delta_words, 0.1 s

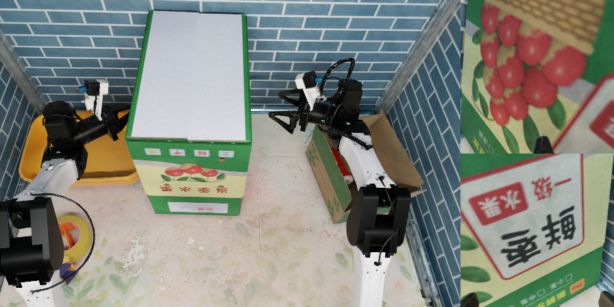R 161 736 609, -93 15 35, 37 20 91, 92. L -224 721 573, 78 6 62, 60 -35 -72, 0. Camera 963, 3 85 52, 100 -4 0

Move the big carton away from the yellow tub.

R left 37 up 19 near 29 tipaway 10 ccw 17 tipleft 5 open 2 L right 0 tipaway 0
